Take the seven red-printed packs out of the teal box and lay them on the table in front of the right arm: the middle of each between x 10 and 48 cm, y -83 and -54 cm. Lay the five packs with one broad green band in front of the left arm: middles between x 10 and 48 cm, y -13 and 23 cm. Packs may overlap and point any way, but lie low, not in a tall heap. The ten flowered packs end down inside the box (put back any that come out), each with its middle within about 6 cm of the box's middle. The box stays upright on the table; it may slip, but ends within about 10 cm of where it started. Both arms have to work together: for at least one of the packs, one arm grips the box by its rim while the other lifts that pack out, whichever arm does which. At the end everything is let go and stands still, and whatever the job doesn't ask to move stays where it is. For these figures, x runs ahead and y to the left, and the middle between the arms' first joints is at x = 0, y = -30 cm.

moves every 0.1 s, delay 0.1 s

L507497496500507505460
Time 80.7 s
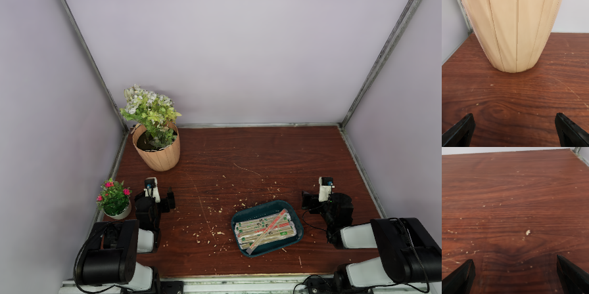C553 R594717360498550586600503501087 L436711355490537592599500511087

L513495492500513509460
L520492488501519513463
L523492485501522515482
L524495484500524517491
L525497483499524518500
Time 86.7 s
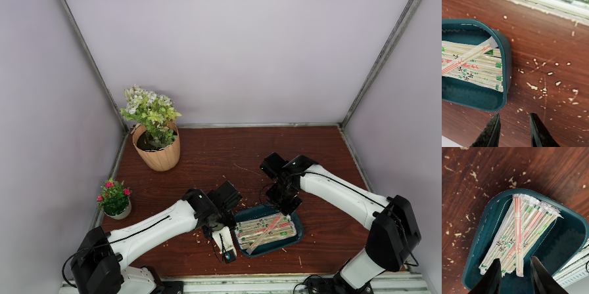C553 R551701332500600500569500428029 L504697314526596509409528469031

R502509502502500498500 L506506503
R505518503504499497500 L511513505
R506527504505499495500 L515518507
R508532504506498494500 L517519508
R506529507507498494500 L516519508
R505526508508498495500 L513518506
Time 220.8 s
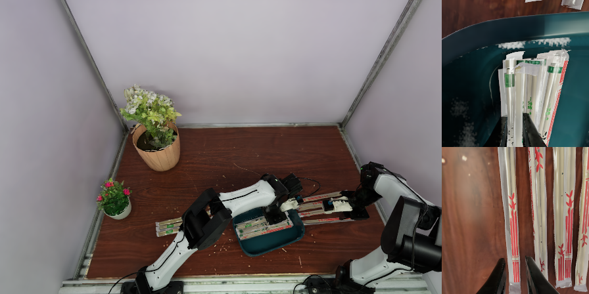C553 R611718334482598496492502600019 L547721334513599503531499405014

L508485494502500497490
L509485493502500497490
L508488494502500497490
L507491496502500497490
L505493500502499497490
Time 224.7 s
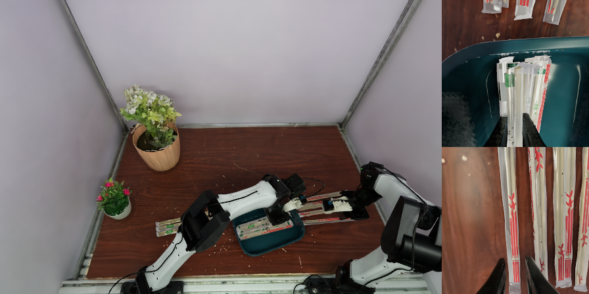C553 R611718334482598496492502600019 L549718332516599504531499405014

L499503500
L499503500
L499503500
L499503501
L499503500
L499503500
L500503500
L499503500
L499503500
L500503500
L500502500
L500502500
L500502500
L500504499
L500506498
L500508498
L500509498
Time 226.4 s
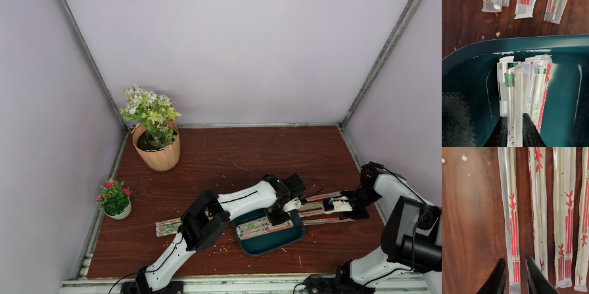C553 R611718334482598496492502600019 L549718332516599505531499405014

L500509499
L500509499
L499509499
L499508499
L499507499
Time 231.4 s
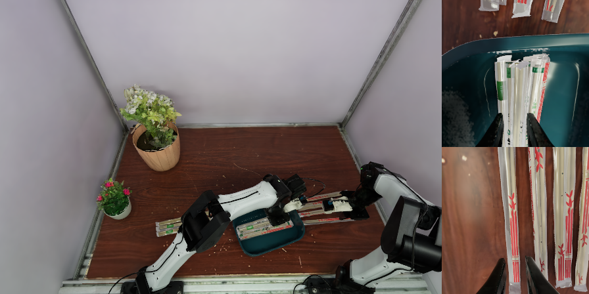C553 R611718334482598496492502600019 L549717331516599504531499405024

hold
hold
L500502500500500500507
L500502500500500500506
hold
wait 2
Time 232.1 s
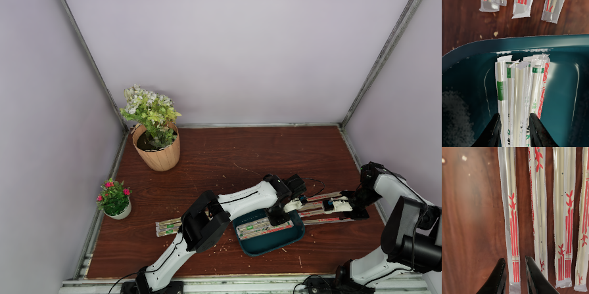C553 R611718334482598496492502600019 L549717331516599504531499405029

hold
L500503500500500500490
L500504500500500500490
L500506500500500500494
L500507500
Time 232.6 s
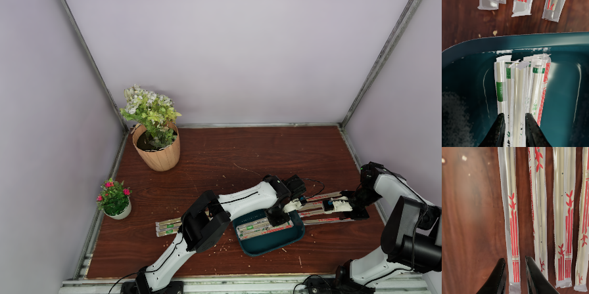C553 R611718334482598496492502600019 L549718331516599504531499405020

L500507500
L500507500
L501507501
L501507501
L501506501
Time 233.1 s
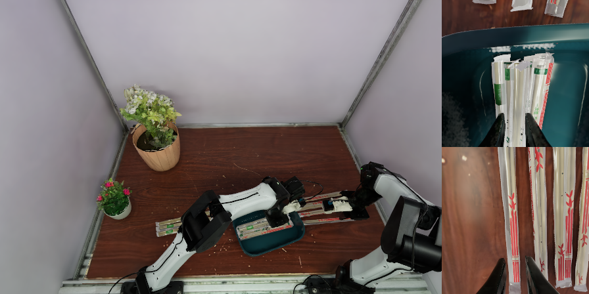C553 R611718334482598496492502600019 L549720331516599504531499405020

L500505500
L500504500
L500504500
L500504500
L500504499
L500504499
L500504500
L499504500
L499503500
L499503499
L500503499
L500503499
L499503500
L499503500
L499503500
L500503499
L500503500
L500503500
L499503500
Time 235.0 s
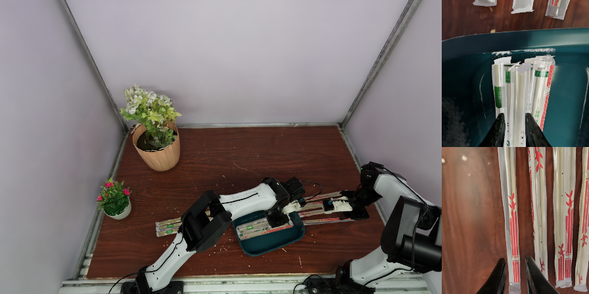C553 R611718334482598496492502600019 L549721331516599505531499405020

hold
hold
hold
L500500500500500500480
L500500500500500500480
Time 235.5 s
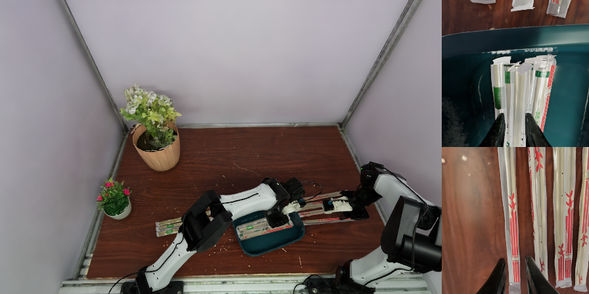C553 R611718334482598496492502600019 L549722331516599504531499405014

L500500500500500500494
L500500500500500500494
L500500500500500500494
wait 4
L500485500
L500471500
L500472500
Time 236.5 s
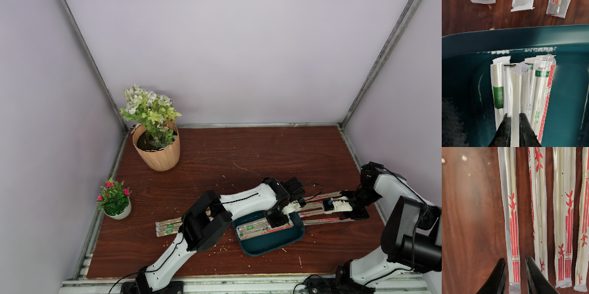C553 R611718334482598496492502600019 L549721331516599504531499405007

L501477501
L498486499
L498489499
L500488500
L501488501
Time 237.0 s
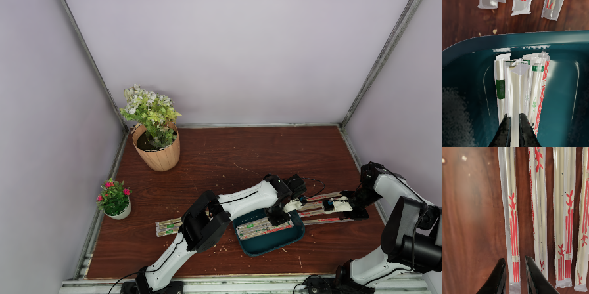C553 R611718334482598496492502600019 L548717331514599503531499405007

L502488501
L503488502
L503490502
L502491501
L501493501
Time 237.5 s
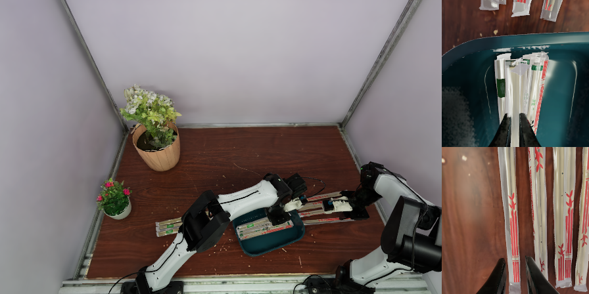C553 R611718334482598496492502600019 L549716331515599504531499405007

L501494501
L500496501
hold
hold
hold
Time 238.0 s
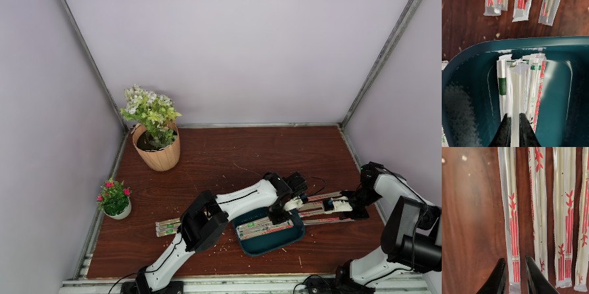C553 R611718334482598496492502600019 L549714331516599504531499405007

hold
L500489500
L500477499
L500465500
L499461499
L482475497
L466490494498501504494
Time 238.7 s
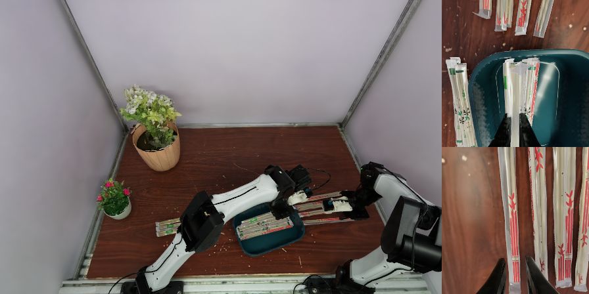C553 R611718334482598496492502600019 L550704332519598506531500405007

L454503492498501505494
L454506496498502503494
L458507500
L462506501
R499486500501499500505 L464505499500503498494
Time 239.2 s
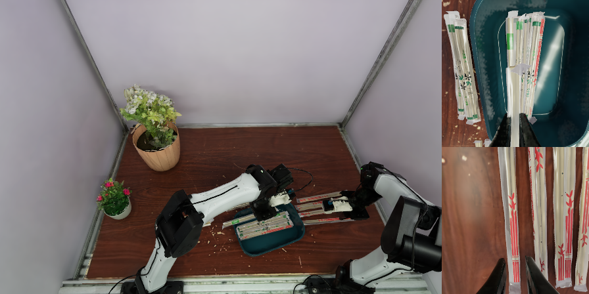C553 R611718334482598496492502600019 L532701329514599504531499405007

R498471500502499500505 L465505498500504498494
R489462498503498500500 L465506498500504498494
R480457497505498500500 L464507498500504498494
R466468491504498501500 L463507497499504498494
R456480488502498502500 L463507497499504499494
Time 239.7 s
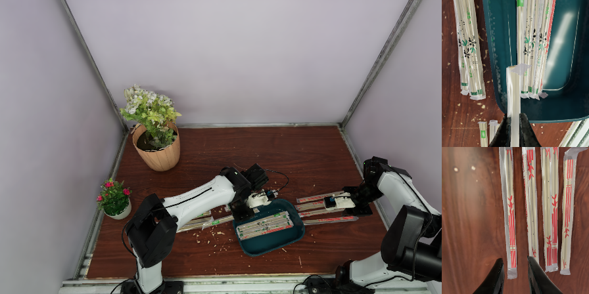C553 R609709334483599500490498600023 L515701328515599505530500405007

R452490488502499503500 L464507496499504499494
R451497486501501503500 L463508496499504499494
R453499487502502503500 L462508495498505499494
R454498490503503503500 L462508495498505499494
R455498493505503503500 L462508494498505499494
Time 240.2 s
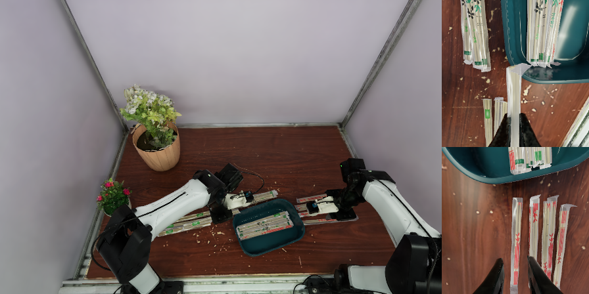C553 R591706328483599501484496599023 L498701327515599506530501405007

R455498495505504503500 L462509493497505500494
R454498496505504503500 L462510492497505500494
R455498497506504502500 L462512492497506500494
R456498497506505502500 L466522489496506500494
R457498498506505502500 L472531489496506500494
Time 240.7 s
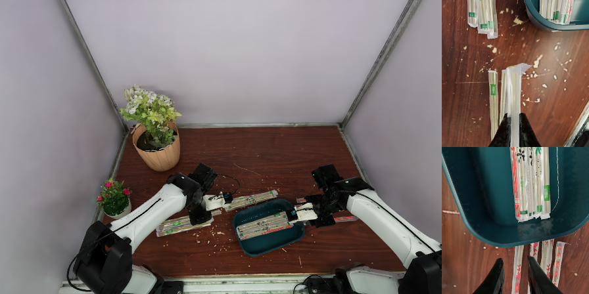C553 R572705323481598503480493598023 L482702326516598507529502404007

R458498499507506502500 L486541490496506499494
R457498499507505502500 L497545493497506498494
R456499499507505502500 L504547497499505498494
R456499500506505502500 L506549500499503498494
R455499501506505502500 L505540500498502498494
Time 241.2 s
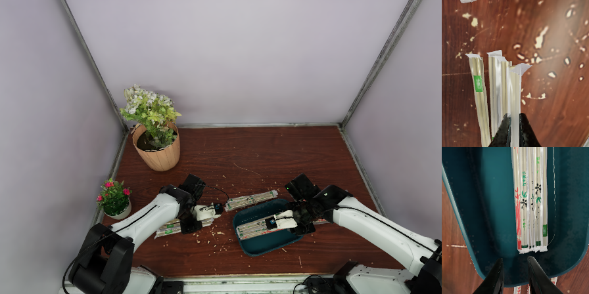C553 R555706318481598507478489597023 L475716322515599504525501403007

R452496504507505503500 L505529501499502498494
R450495505508505505500 L505516501499502497494
R449496506509505505500 L504512499498502498494
R463496507507505505500 L502512495496501499494
R472505509507504505500 L500513492495501500514
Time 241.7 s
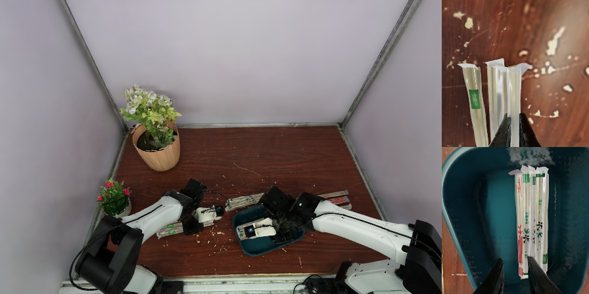C553 R540708314483598510477487596023 L476721325516598507524503403007

R479511510506504506500 L500513491495501500510
R480517508506502505500 L500513491494501500507
R485514505504501504500 L499510492495501500500
R487512505504501504500 L500500495
R489509506504501505500 L500492497
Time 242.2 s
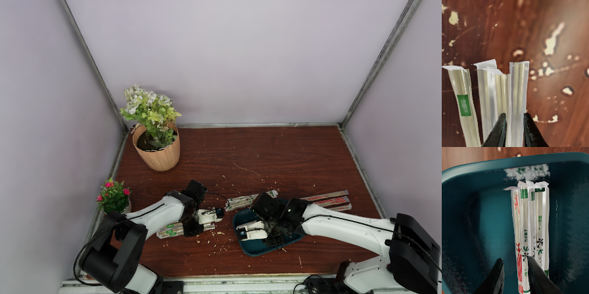C553 R536714314482598513480484597023 L476724323517599504524500403017

R490511505504501504500 L500487498
R491511504503500503500 L500484500
R491509504503500503500 L501482502
R491508504503500504500 L502480504
R492508504503500504500 L502481504
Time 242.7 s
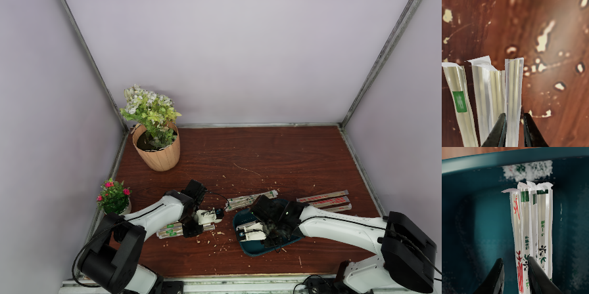C553 R535718315482597514480483596023 L476723322516599502524498403017

R492509504503500503500 L501481504
R492506504503500503500 L501484504
R492503504503500503500 L501487504
R492500504503500503500 L501489504
R493500503502500503500 L502489504
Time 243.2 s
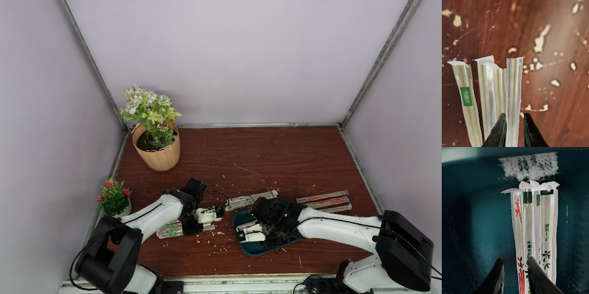C553 R535720315481597514480482596023 L476720322516599501523498403017

R493500503502500503500 L502489505
R494500502 L502489505
R496501501 L502491505
R498500500 L501495503
hold
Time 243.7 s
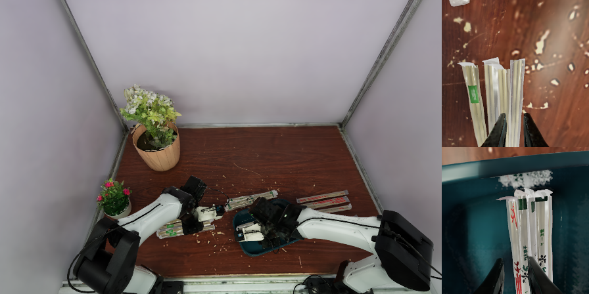C553 R533720316479596516481480596023 L477718323517598503523499403017

hold
hold
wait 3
R500493500
R500486500
R508486502494499498523
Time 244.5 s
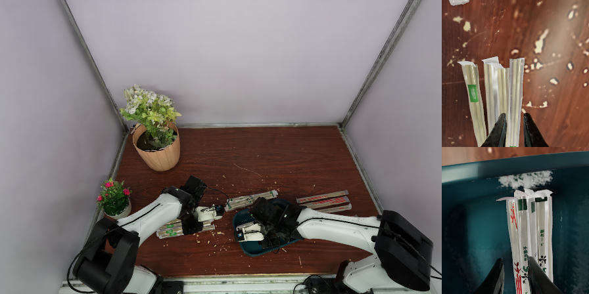C553 R533721316479597516481480596023 L477717323517598503523499403017

R515486505489497498523
R518488506485496498512
R520493503483495498500
R517497496483493497500
R511498493487493498500
